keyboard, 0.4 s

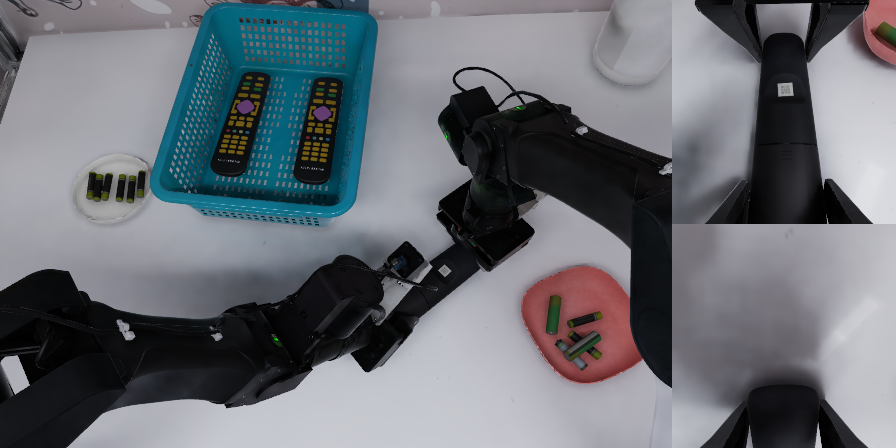R 159 710 339, 0 100 -2, 60 -1 -80, 47. L 51 702 257, 60 67 45, 61 -1 -80, 50. Camera 724, -3 88 47, 100 3 0

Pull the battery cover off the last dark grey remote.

R> d10 f5 w7 i1 l2 x46 L> a19 f2 s15 k1 j1 x42
